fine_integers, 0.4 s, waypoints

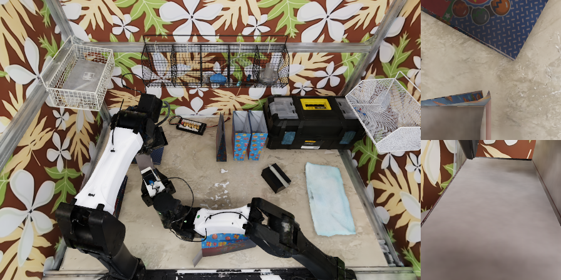R 302 264 175, 88 48 -5, 48 -87 9, 44. L 372 274 248, 41 21 -89, 42 -91 -2, 79. Camera -107 68 878, 62 -1 -78, -1 -100 0
30211,26400,17484,-20034,-6078,-19496,4366,37247,27406,24844,-28725,-6308,-6956,7880

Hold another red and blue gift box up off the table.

30216,26391,17485,-20035,-6077,-19496,4006,36047,26918,27205,-28713,-6327,-6923,7957
